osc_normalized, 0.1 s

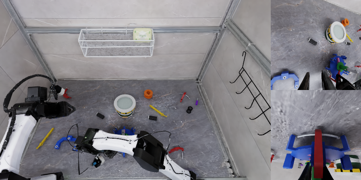R 189 45 74, 37 -36 -86, 70 72 -1, 18. L 314 265 232, 52 -41 -75, -9 -90 42, 20. Camera -120 -51 885, 65 -1 -76, -2 -100 0

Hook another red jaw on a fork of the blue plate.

[-0.024, 0.025, 0.011, 0.000, 0.000, 0.000, 0.45, 0.068, 0.049, -0.036, 0.029, -0.025, -0.024, 0.57]
